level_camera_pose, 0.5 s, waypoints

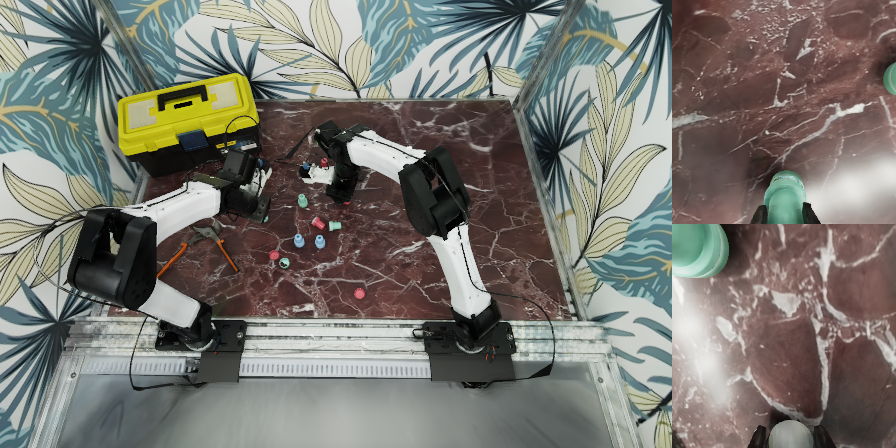R -7 857 527, -12 99 4, 30 0 95, 24. L -215 825 474, 13 92 37, 93 1 -36, 17. Camera 879, -2 89 46, 100 2 0
R498714382488599504530500595024 L446706368513592537593501464017

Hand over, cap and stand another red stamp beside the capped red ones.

R498707383485599508530497595000 L446714366510595528593501464000
